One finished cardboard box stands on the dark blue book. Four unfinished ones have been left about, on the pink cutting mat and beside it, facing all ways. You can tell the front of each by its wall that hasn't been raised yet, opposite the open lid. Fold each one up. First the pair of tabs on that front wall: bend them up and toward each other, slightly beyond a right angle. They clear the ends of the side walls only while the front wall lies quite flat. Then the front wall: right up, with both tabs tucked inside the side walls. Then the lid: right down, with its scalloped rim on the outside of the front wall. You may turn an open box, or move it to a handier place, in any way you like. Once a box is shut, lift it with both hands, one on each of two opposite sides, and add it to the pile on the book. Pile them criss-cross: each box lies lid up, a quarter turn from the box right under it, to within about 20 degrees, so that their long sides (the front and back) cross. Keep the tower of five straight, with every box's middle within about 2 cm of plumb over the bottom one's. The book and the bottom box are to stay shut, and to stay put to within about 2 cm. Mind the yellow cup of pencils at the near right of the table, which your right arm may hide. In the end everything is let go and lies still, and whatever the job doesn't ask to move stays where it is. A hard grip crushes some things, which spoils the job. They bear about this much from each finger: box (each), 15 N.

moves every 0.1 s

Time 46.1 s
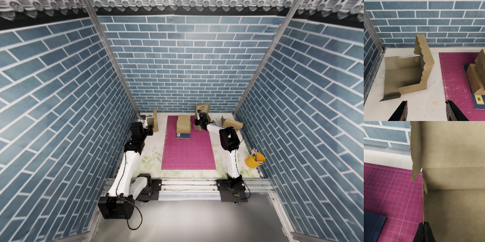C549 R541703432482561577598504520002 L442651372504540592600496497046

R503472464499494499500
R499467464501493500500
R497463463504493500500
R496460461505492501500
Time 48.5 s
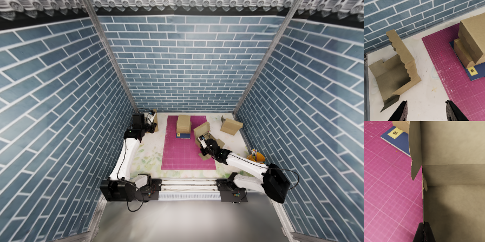C549 R538696350464570562584495554002 L451652376522560577592513463046

R482483468499492500500 L522500496491520506500
R479480471499492500500 L522501495491520506500
R475475474498492500500 L522501494491521505500
R480470486501495503500 L517502493493517504500
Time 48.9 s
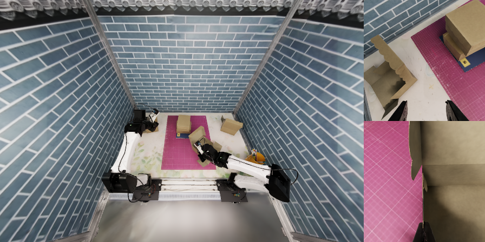C549 R531696338460575553576495565002 L454651377530567568584516448046

R477470487500495503500 L517502493493517503500
R475476484498494501500 L517501493492517503500
R467477477496491499500 L518499494491519503500
R475477485498494501500 L516500493493515502500
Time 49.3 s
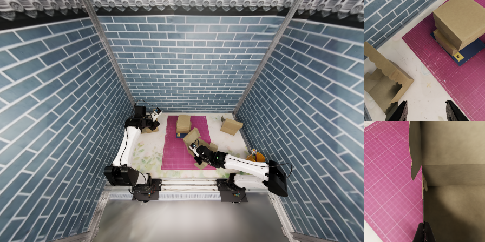C549 R523694331458579545570496572002 L457651378535572560576516437046

R476477486498494502500 L516502491492516502500
R473478484497493502500 L516503490491516501500
R464476479495490501500 L517500492491518501500
R468476482496491503500 L515502491492516501500
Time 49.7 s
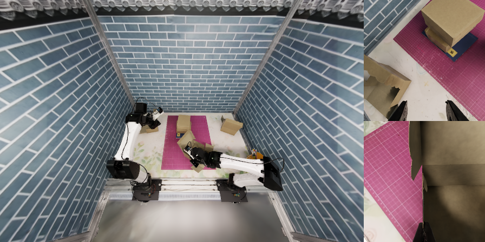C549 R515693324458583537563498578002 L459651378539576552567515428046

R468476484496492503500 L514502490491516501500
R466478483496492502500 L513501490491517500500
R458478480496490502500 L513500492490519500500
R468479485497492503500 L511503490491516499500
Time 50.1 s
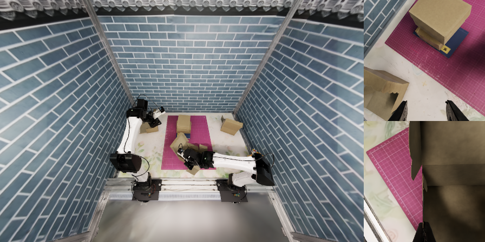C549 R504692318457586528555500583002 L461650379543580542557513418046

R469480488498493503500 L510505489492516500500
R465481489498493503500 L508505490492516500500
R455481487498490503500 L506502494493517500500
R465481490499492504500 L506503494494514499500
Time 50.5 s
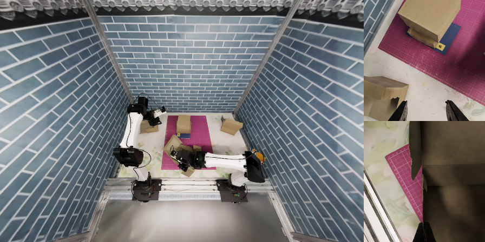C549 R494693314457588522549502587002 L461650380545582534545511412046

R466482492499492504500 L509508490494515500500
R463483494500491504500 L513511488495517500500
R453484493500489504500 L516511491496520501500
R464484494501491504500 L515509492496516500500
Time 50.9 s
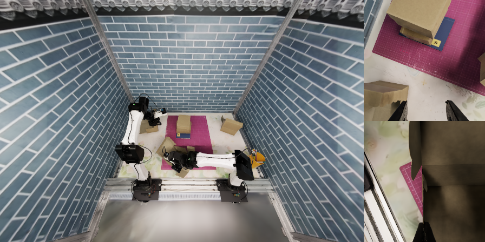C549 R483694312457588518544503590002 L461653380546585527534511407046

R465485496501491504500 L516514489495516501500
R462485499502491505500 L518519485494517501500
R452486501502490506500 L519525482493518502500
R464486500502492506500 L515525484492514501500
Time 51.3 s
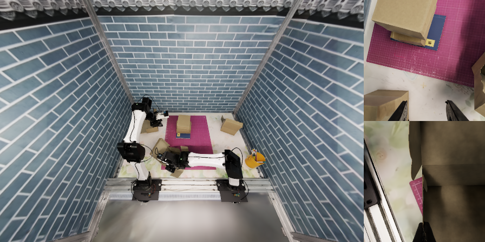C549 R473697311456589515538504592002 L464657378546586520520512403046

R466487504503494507500 L515529481492517504500
R465485510504496508500 L517532480494520506500
R468484510503497508500 L521537474494524507500
R478484508503497507500 L523537471495526508500
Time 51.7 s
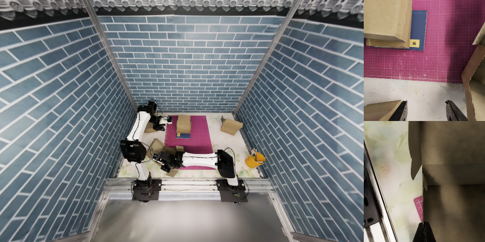C549 R465699312454587515536503593002 L469667373544590507501507400046

R489482505502498506500 L515522477497519505500
R491482505502498505500 L512517478498517504500
R492482505502498505500 L510514477498515503500
R492482505502498505500 L510516474496514503500
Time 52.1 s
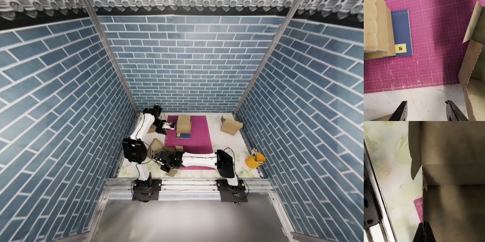C549 R465698312453587515535503594002 L473675370540592499485506401046

R492483503502498505500 L510512474496513503500
R493484502501498505500 L508505480497510501500
R495488501501499504500 L505502480496507501500
R498491501 L503501479495506500500
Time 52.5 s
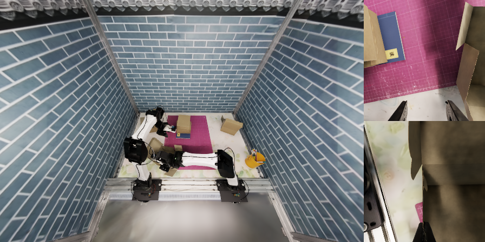C549 R463696312451586515533503594002 L474678367538593495477505403046

R499492502 L503502477494505500500
R500493501 L504502476493505500500
R500493501 L504501476493505500500
R500494501 L505501476493505500500
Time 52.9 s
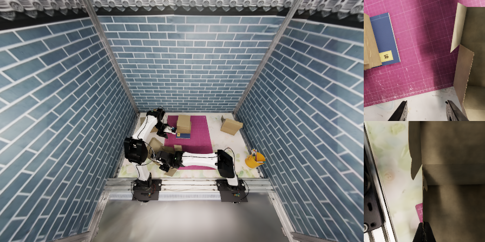C549 R463696312450585515533503594002 L475680365537593492474503403046

R500494501 L504501476492504500500
R500494501 L503499478493503500500
R500495501 L502497480494503500500
R500497500 L502497480494503500500
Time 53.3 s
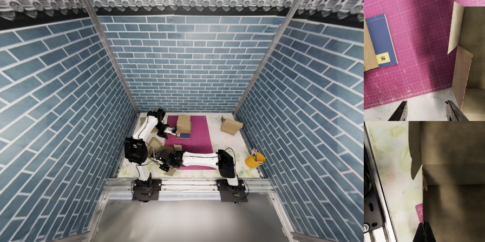C549 R463695313449585515533503594002 L475681364537593491473502404046

L502497480494503500500
L502497480494502500500
L501497483494502500500
L501497488496501499500
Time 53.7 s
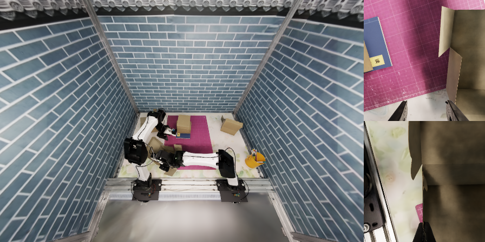C549 R463694313449585515533503594002 L475680360536593487471498404046

L501499493497500499500
L502499497
L502499498
L502499499
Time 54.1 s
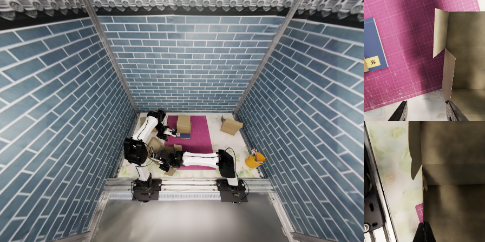C549 R463694313449585515533503594002 L475680359536592486471496404046

hold
hold
hold
hold
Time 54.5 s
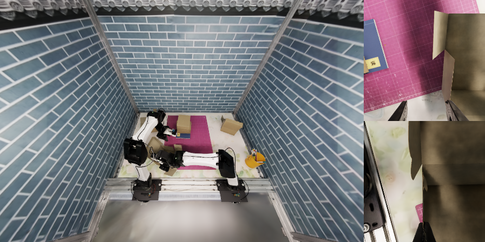C549 R463694313449585515533503594002 L475680359537592485471496404046

hold
R500501500 L496510496504499504500
R501500500 L492520491508498508500
R501500501 L489525484508498510500
L487525486509498511500
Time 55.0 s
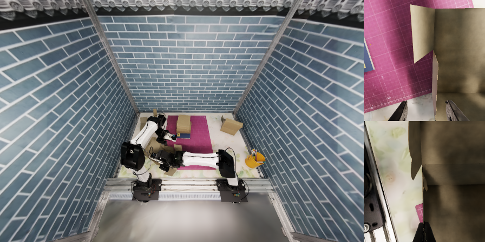C549 R463694313449585515533503594002 L474685351532594486470497405046

L493527497508497508500
L500530504506497505500
L504532510504498503500
L505533510503498503500
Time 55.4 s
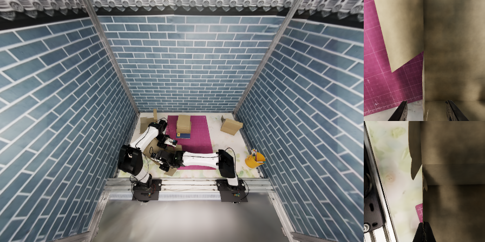C549 R463694313449585515533503594002 L474694347529595488470498405046

L502527508502498503500
L500523505500499504500
L498516507500499504500
L498512507500499504500
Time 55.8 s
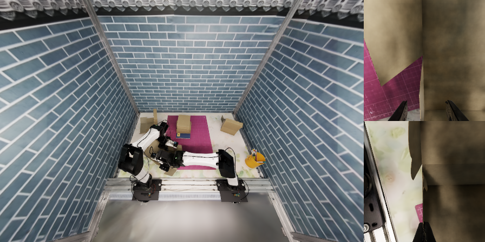C549 R463694313449585515533503594002 L476698347530595489470498405046

L497510507500498504460
L496509506500498504460
L496509506500498504481
L496509504499499504500
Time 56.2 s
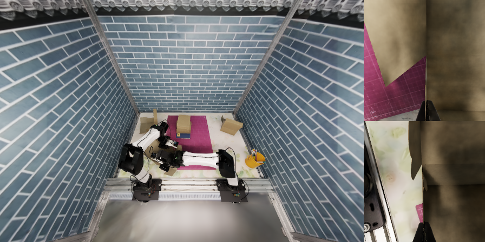C549 R463694313449585515533504594002 L476699347529595489471498404002

L496508504499499504500
L496506504500500503500
R500500500501501500532 L496504504
R500500500501500500532 L497502504
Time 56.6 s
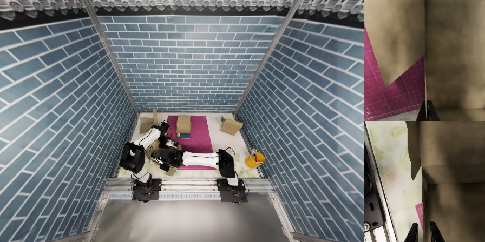C549 R463695313449585515533504594024 L475701348526596488472496404002

R499500500500500500519 L499500502
L501498499
L502498498
L502498498
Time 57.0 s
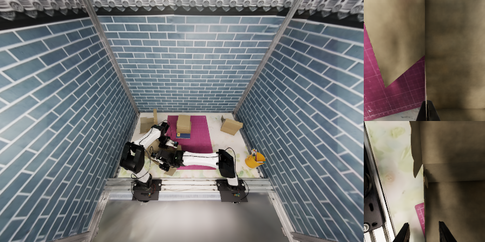C549 R463694313449585515533503594034 L474701349525596489472497404002

R505489496499499498500 L502498498
R511478493498498496500 L502498498
R511464494499498498500 L502498498
R510454495500499502500 L502498498
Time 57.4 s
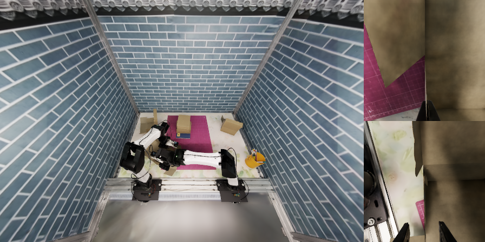C549 R464687313449585515533503594034 L475701348525596489471497404002

R509455495501499504500 L502498498
R506469499503500509500 L501498498
R503481504506502514500 L501498499
R507497498507503519500
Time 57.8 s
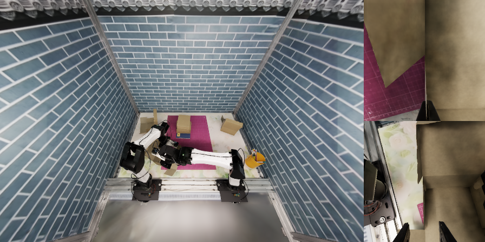C549 R467675313440577519534504594034 L475701348526596489471497404002

R508504492508504523500
R512503483508503527540
R512494478508502532540
R516488480508500532540
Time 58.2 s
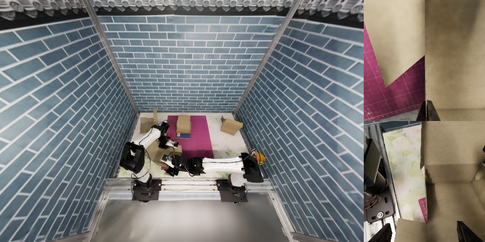C549 R477681306427563524533502594077 L475701348526596488471496404002

R519484484508500531521
R513483490506500526512
R517489492506500523500
R520495492506500520500
